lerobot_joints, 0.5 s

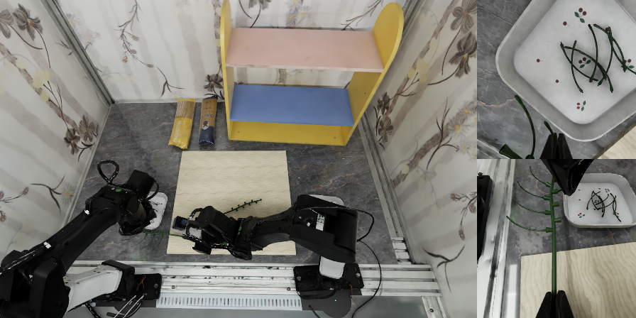R joints 70 101 43 23 -7 -6, 133 124 62, 16 80 -58, 98 -19 1, 4. L joints -18 69 40 -58 -8 -52, 184 273 58, 10 13 -99, 54 -84 -5, 3. Camera -123 -50 894, 54 0 -84, -4 -100 -3
{"right_j1.pos": 69.7, "right_j2.pos": 100.9, "right_j3.pos": 43.3, "right_j4.pos": 22.8, "right_j5.pos": -7.2, "right_j6.pos": -5.9, "right_grip.pos": 4, "left_j1.pos": -17.5, "left_j2.pos": 68.9, "left_j3.pos": 40.1, "left_j4.pos": -57.6, "left_j5.pos": -7.7, "left_j6.pos": -51.5, "left_grip.pos": 3}

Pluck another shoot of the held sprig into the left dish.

{"right_j1.pos": 69.6, "right_j2.pos": 100.8, "right_j3.pos": 43.4, "right_j4.pos": 22.9, "right_j5.pos": -7.4, "right_j6.pos": -6.0, "right_grip.pos": 0, "left_j1.pos": -6.6, "left_j2.pos": 89.7, "left_j3.pos": 62.1, "left_j4.pos": -56.0, "left_j5.pos": -6.9, "left_j6.pos": -40.1, "left_grip.pos": 0}
